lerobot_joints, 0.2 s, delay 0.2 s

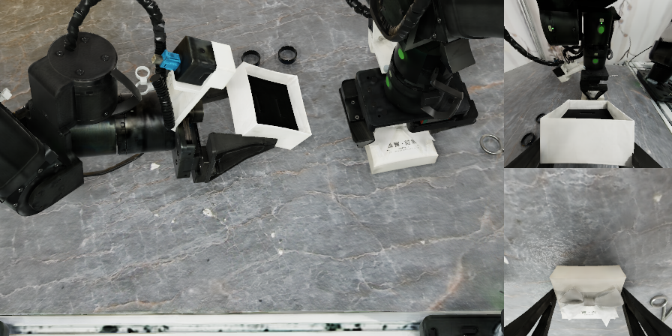R joints 22 95 50 -44 0 12, 245 -203 21, 1 0 -100, 17 -99 0, 82. L joints -43 111 28 69 34 8, 230 -46 89, 19 -96 -21, -98 -19 0, 68. Camera -113 -55 692, 42 2 -91, 0 -100 -2
{"right_j1.pos": 22.4, "right_j2.pos": 95.4, "right_j3.pos": 50.4, "right_j4.pos": -43.6, "right_j5.pos": 0.1, "right_j6.pos": 12.4, "right_grip.pos": 86, "left_j1.pos": -42.7, "left_j2.pos": 111.5, "left_j3.pos": 28.1, "left_j4.pos": 69.0, "left_j5.pos": 33.5, "left_j6.pos": 7.6, "left_grip.pos": 72}

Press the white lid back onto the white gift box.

{"right_j1.pos": 22.3, "right_j2.pos": 96.6, "right_j3.pos": 50.4, "right_j4.pos": -43.5, "right_j5.pos": -0.3, "right_j6.pos": 12.2, "right_grip.pos": 76, "left_j1.pos": -42.7, "left_j2.pos": 111.5, "left_j3.pos": 28.1, "left_j4.pos": 69.0, "left_j5.pos": 33.5, "left_j6.pos": 7.6, "left_grip.pos": 68}
